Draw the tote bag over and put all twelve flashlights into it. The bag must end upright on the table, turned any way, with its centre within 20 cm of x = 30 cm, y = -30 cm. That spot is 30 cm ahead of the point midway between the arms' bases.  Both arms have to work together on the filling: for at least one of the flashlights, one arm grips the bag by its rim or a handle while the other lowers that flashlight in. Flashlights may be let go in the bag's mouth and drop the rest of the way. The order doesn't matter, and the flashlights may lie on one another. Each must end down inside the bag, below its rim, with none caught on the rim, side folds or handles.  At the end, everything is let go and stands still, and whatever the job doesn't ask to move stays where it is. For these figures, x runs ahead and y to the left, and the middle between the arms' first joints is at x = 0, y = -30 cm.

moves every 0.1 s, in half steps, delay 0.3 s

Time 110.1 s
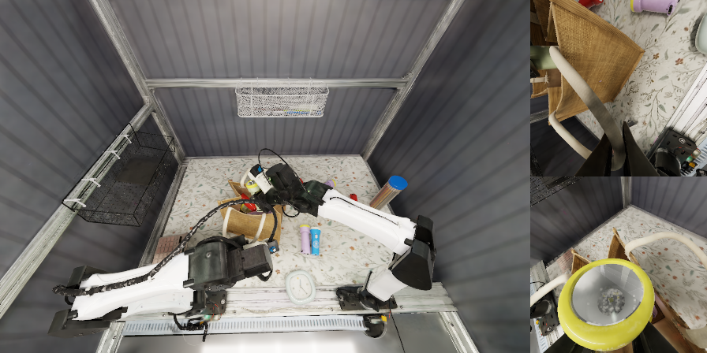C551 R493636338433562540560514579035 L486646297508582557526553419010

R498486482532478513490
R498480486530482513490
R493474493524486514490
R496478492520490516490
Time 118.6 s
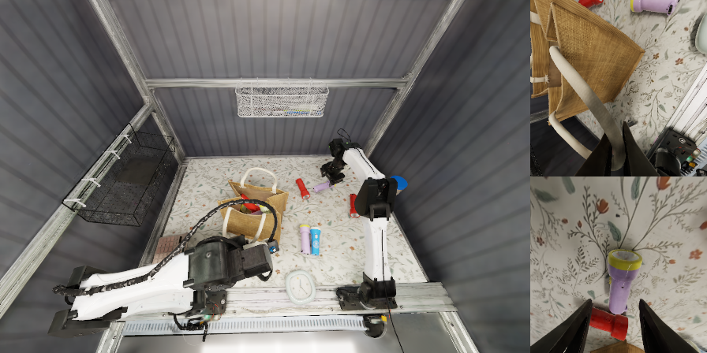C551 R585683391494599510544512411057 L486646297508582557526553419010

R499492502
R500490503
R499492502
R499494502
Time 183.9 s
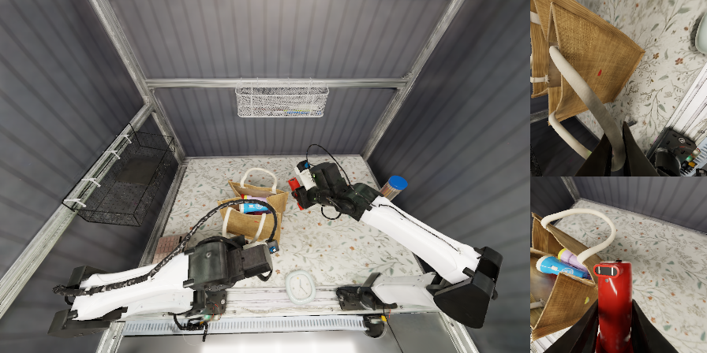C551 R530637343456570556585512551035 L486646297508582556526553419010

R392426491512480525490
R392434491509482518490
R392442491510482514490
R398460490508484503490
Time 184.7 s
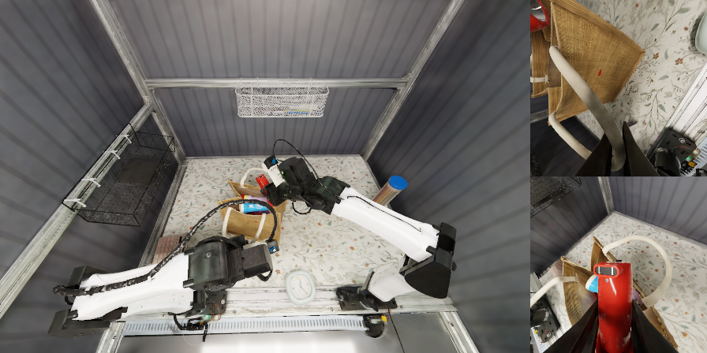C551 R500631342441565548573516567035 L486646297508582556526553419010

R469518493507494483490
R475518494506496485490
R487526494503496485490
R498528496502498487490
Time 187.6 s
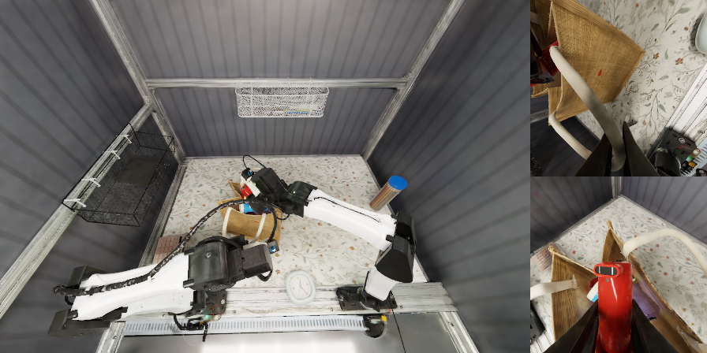C551 R490642340448572547570504572035 L486646297508582557526553419010

hold
R499498502499500502523
R499498502499500502523
R499498502499500502521
hold
R502506497
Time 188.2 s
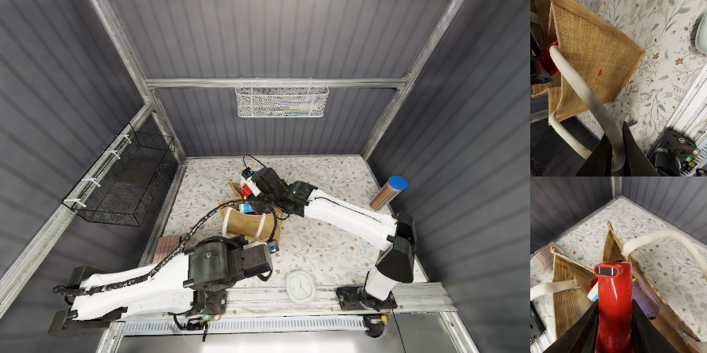C551 R490642340448571547570504572057 L486646297508582556526553419010

R502508497
R502508497
R502508497
R501506496
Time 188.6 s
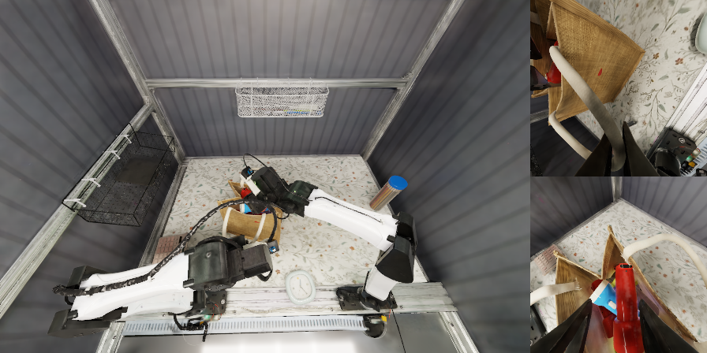C551 R490641341447570548570504572057 L486646297508582556526553419010

R502506497
R502506497
R504506498
R502506497
R502506497
R502506497
R503506500
R503506500
R503506500
R501504498
R501504498
R501504498
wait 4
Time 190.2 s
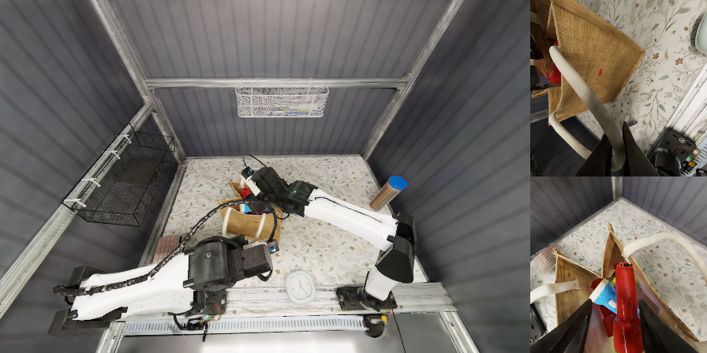C551 R490642340448571547570504572057 L486646297508582556526553419010

hold
R516476494501496496500 L500500500500500500536
R532450486500490493500 L500500500500500500536
R536438484500486490500 L500500500502500501526
R543418481501482491500 L496500499
R551418479501480491500 L494500501
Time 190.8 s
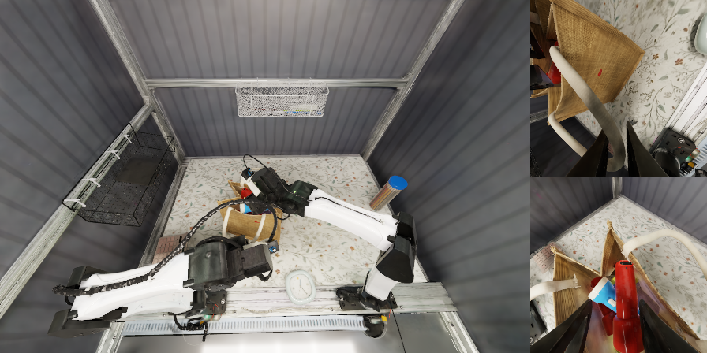C551 R492642339449573545569503572057 L486646296509582556527552419044

R553436476499480487500 L493500503
R537462482498484489500 L492484490502506501515
R520484489499488492500 L492468480502514497515
R507500493497492493500 L491454472505518493508
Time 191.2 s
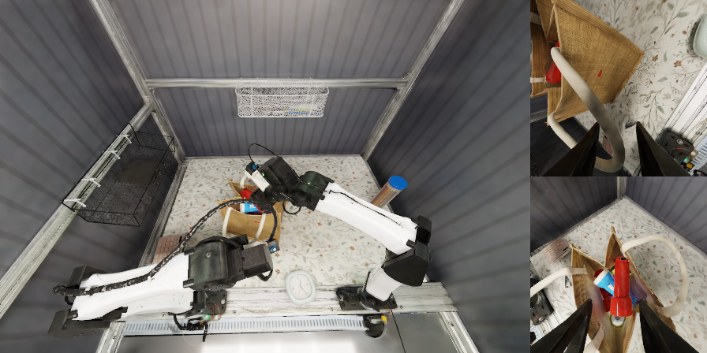C551 R498629336448574542564501577057 L486646296509582556528552419045

R504500498501494496500 L491446472504518491500
R500496503 L490452476503516492500
R498494503 L490470486503510500500
R498494503 L491478489502508501500
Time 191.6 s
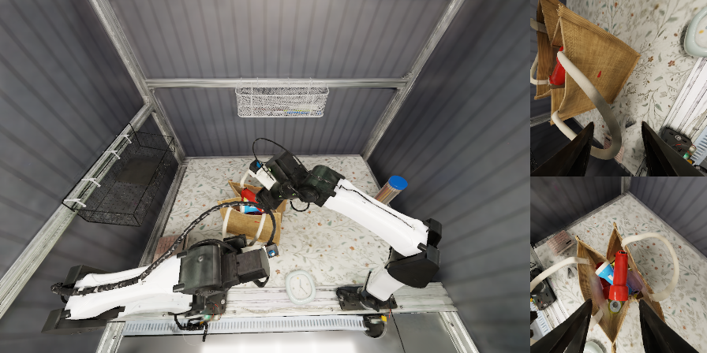C551 R501628335449577539561501579057 L486641293517581556524552418059

R497494505 L492480490502508501500
R497496505 L492476490501508498500
R498500503 L494474488502510497500
R499504502 L494474488502510497500
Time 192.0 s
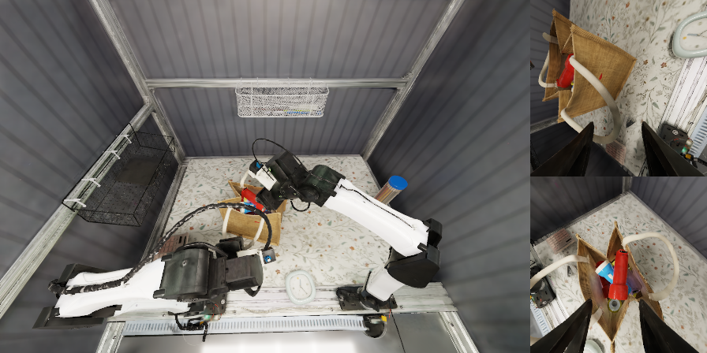C551 R501627335448576539560500580057 L486638290520581555521551417059

R499506502 L495476489502510497500
R499506502 L496478492502508497500
R499506502 L496484495503506500500
R499506502 L495486497
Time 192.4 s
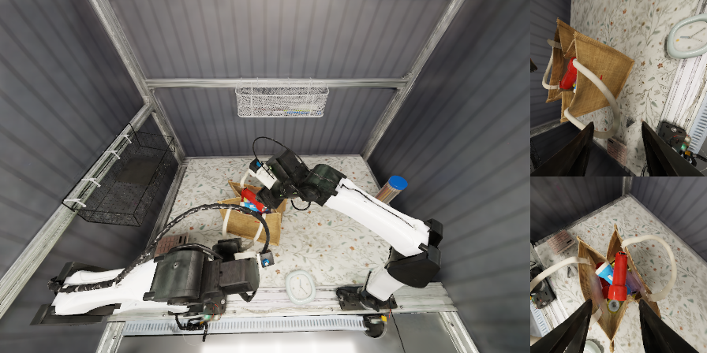C551 R501626335448576539560499580057 L485635289524580554519551416059

R497506500 L496490499
R497506500 L497490500
R497506500 L497490500
R499504502 L497490500
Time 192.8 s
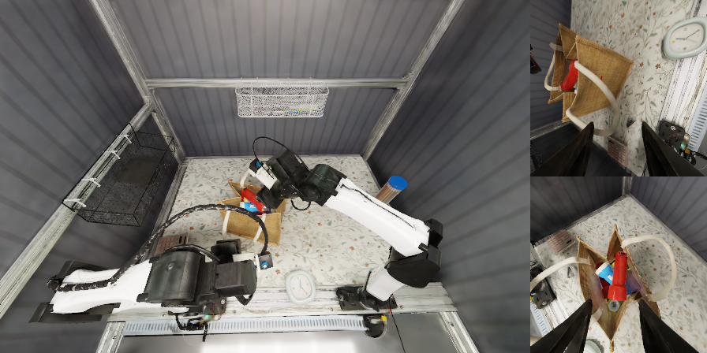C551 R501626335448576539560499580057 L485635288525580554517551416059

L499492502
L499494502
L499496502
hold
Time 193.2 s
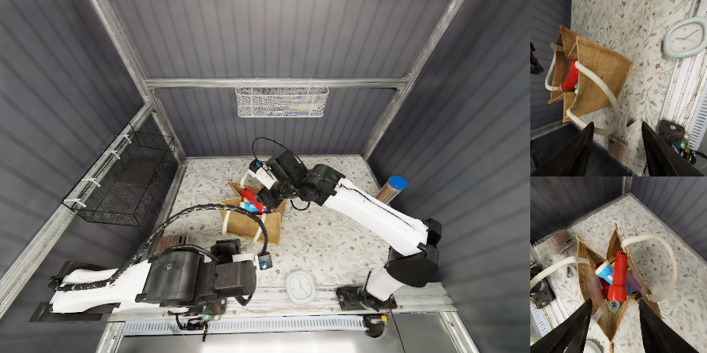C551 R501627335448576539560499580057 L485634288526580554517551416059

hold
hold
hold
hold
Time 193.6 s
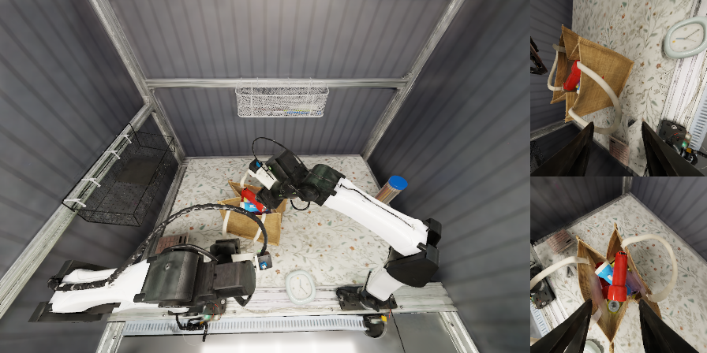C551 R501627335448576539560499580057 L485633288526580555517552416059

hold
hold
hold
hold
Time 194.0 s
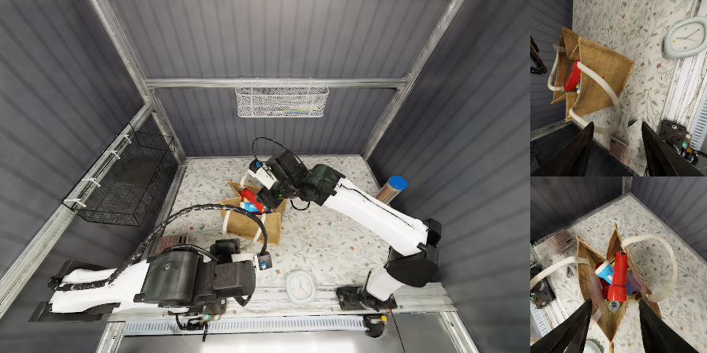C551 R501627335448576539560499580057 L485633288526580555517552416059

hold
hold
hold
hold
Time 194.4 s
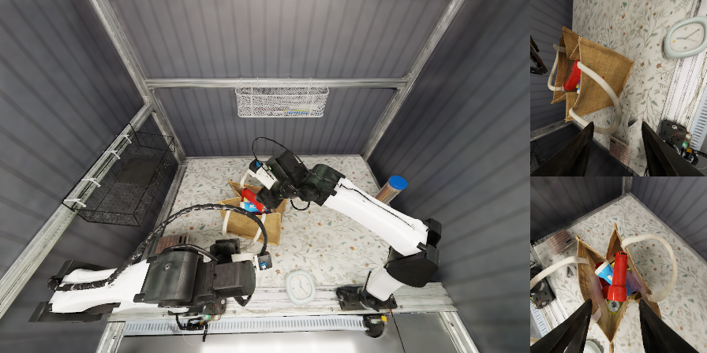C551 R501627335448576539560499580057 L485633288526580555516552416059

hold
hold
hold
hold
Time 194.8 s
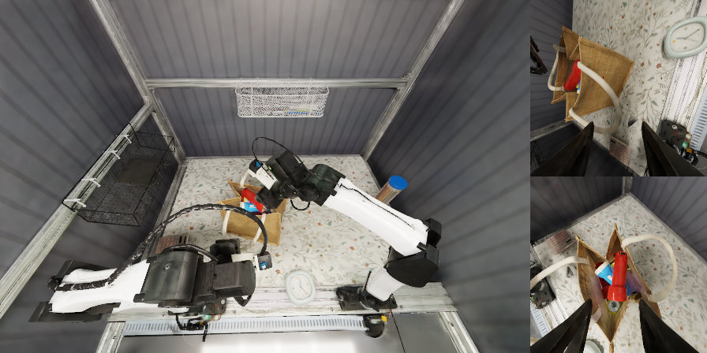C551 R501627335448576539560499580057 L485633288526580555516552416059

done
